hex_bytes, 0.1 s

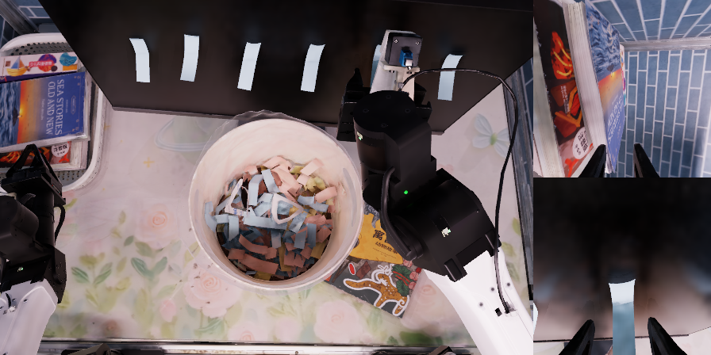R 144 530 270, 8 42 91, 100 -1 -9, 47. L -422 761 237, -26 28 92, -3 -96 28, 23. Camera 938, 0 97 25, 100 0 0

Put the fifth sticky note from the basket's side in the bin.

8027FE81B8277E97D388F800800800800800800BAE
